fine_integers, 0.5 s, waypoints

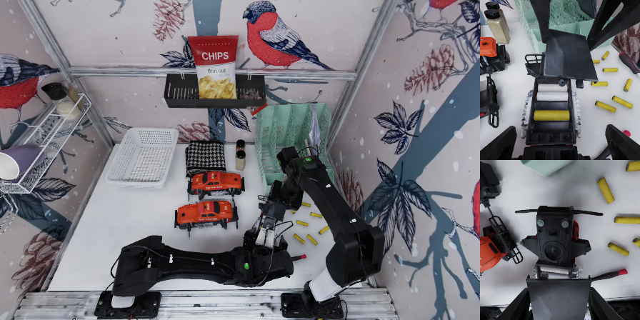R 287 -198 179, 7 15 -99, -29 -94 -17, 54. L 187 -154 145, 82 -29 -49, -30 -95 5, 86. Camera -117 -41 903, 64 -2 -77, 1 -100 3
28672,-19843,17906,-29440,4470,-754,5374,18666,-15420,14469,25254,-3535,14606,8636

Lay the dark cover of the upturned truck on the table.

28642,-19654,17215,-29485,4508,-356,1316,22990,-2841,22440,26106,-10758,10037,8700
